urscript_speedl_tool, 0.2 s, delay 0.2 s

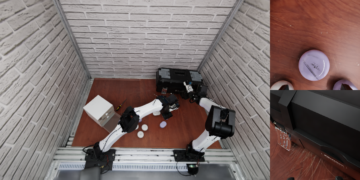R 421 738 587, -38 52 77, 90 1 44, 43. L 265 807 400, 33 94 11, 32 0 -95, 57. Camera 877, 1 78 63, 100 -2 0

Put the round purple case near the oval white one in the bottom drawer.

speedl(in_tool([0.000, 0.000, 0.000, 0.00, 0.00, 0.00]), a=5) # right
rq_move(128) # right
speedl(in_tool([0.004, -0.004, 0.075, 0.01, -0.02, 0.00]), a=5) # left
rq_move(44) # left
